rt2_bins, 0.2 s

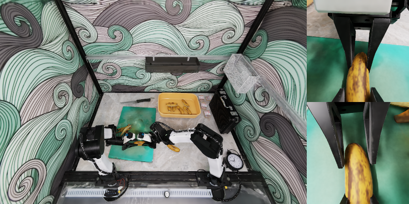R 219 128 30, 1 75 -66, 100 -2 -1, 23. L 217 182 42, 8 -90 -43, -100 -8 -1, 30. Camera -134 62 892, 65 0 -76, 0 -100 0

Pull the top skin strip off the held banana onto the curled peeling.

0 128 128 128 128 128 128 199 128 128 128 128 128 129 187
